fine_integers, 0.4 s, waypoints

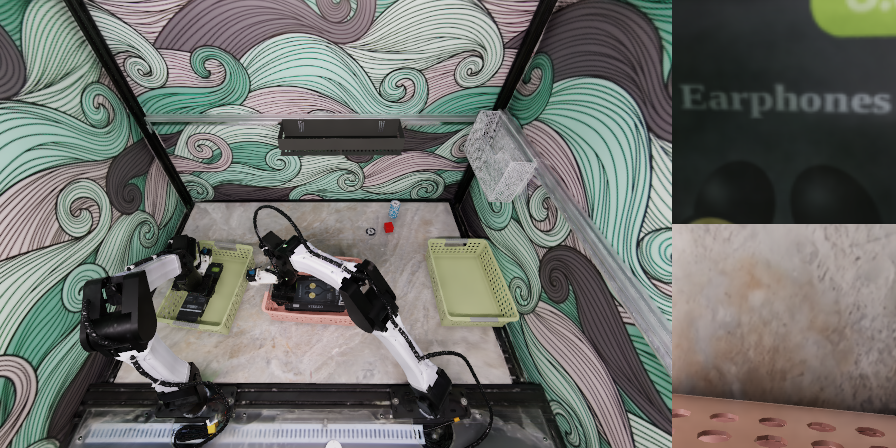R 301 115 46, -1 29 -96, 100 2 0, 83. L 317 392 25, 18 16 -97, -12 -98 -18, 81. Camera -133 -66 883, 65 1 -76, 0 -100 -1
30147,11479,4612,-20435,-20791,-2998,8311,31711,39209,2489,-29506,2048,-2562,8080

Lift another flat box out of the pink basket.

30284,11602,4560,-20443,-20744,-3081,8081,31730,39214,2511,-29502,2044,-2545,7979
